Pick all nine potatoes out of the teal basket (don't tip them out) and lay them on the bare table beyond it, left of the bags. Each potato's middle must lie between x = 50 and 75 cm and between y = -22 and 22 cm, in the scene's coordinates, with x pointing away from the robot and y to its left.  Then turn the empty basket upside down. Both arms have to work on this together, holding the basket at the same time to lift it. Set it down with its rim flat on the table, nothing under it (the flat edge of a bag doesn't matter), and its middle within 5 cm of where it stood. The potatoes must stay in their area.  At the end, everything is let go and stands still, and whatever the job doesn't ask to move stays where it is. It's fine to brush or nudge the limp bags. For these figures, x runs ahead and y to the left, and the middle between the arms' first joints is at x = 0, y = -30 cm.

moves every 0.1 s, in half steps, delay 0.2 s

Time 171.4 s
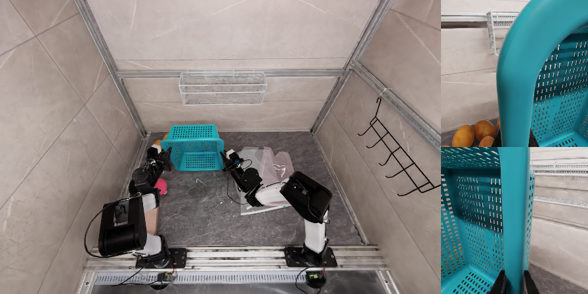C550 R499662379449477583586491550014 L438662381536485592593505464014

R506510512498504496523 L516496493507510498490
R504510511497504495520 L515496491508510499490
R505502509 L482494503510490500490
R502498507 L467490509512482502490
R501496506 L470490509510482503490
R500494503 L474488507509484502490
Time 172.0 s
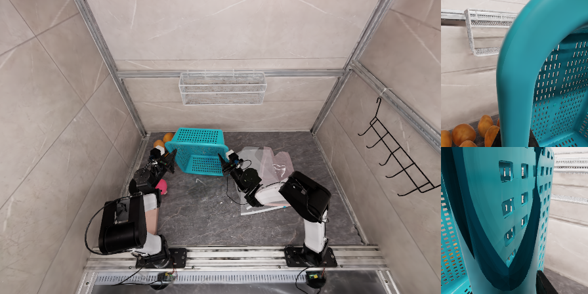C550 R499664379449479584586490550036 L444663379547484587588503452014

R503486500499486494505 L477490507506484502490
R504480495498470490505 L479494506504488501490
R505476491496456486500 L484500507500490500490
R505470481496448486500 L488502506500492500490
R497478469493442484500 L492506504497494500490
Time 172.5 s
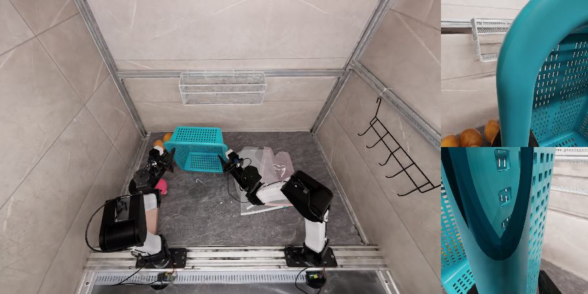C550 R500666381444486582583487554041 L443661379544481587590506456014

R494486467491440482500 L493506505
R495486468492440481500 L493506505
R493480471494440482500 L495506503
R490476468497440482500 L499506502
R489476466498440480500
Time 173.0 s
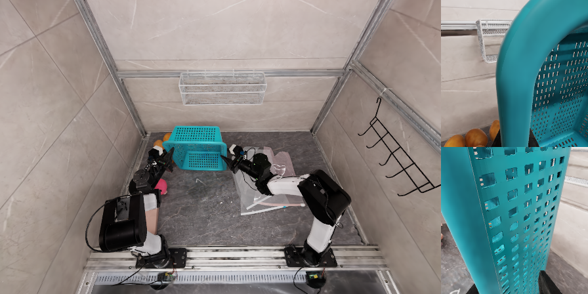C550 R501666381421499561561484578041 L441661380542480589591507459014

R491476464499440479500
R491476464499440479500
R491480464499438479500 L504498498
R491488464499440476500 L504496498
R495506468497454482460 L504496498
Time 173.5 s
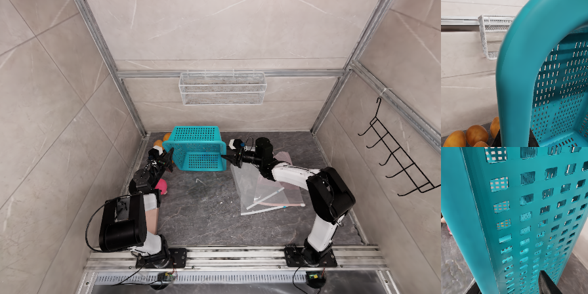C550 R499661380406513531528480594041 L441662380541482590591505460014

R498524470493470487460 L505496497
R503528471492480494477 L512496494503508503490
R501524480495486496490 L514494496502506501490
R499518486497490497490 L511492496
R497516487496492499491 L508492496
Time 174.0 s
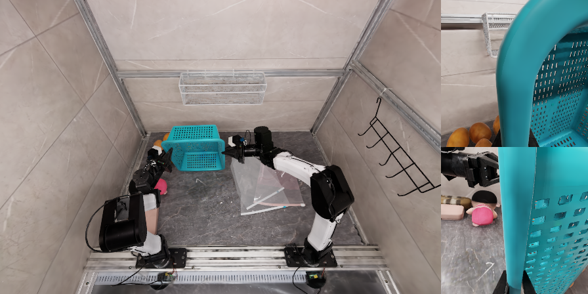C550 R499660377403520516511478597010 L439662380539483590592505461014

R496514489496492499491 L507490498
R498514493497494500491 L505490497
R498512493 L505490497
R499510494 L505490497
R498508496 L504490498
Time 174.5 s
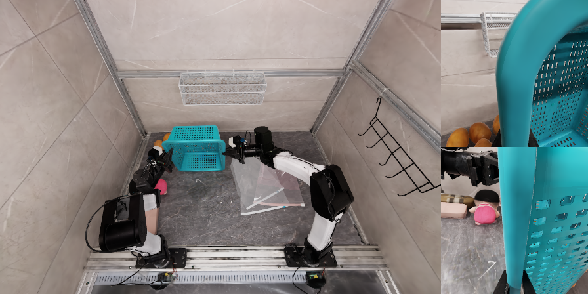C550 R500661377403520514509478597010 L440663380540483590592506461014

R498508496 L504492498
R498508496 L504492498
R498508496 L504492498
R498508496 L503492497
R498508496 L503492497
R498508496 L504492498
R498508496 L504494498
R499500494 L503494500503502497533
R498494493 L501494498503502497533
